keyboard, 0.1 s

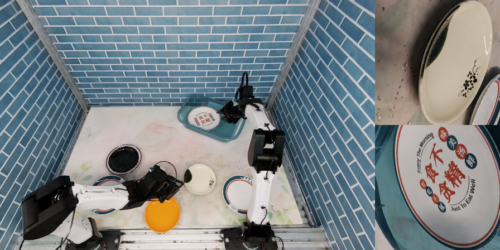R 174 751 684, -53 72 44, 56 69 -46, 36. L -40 818 327, 65 65 39, 56 -76 34, 33. Camera 893, 0 77 63, 100 0 0

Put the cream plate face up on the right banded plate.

L> d2 f6 w2 k1 j1
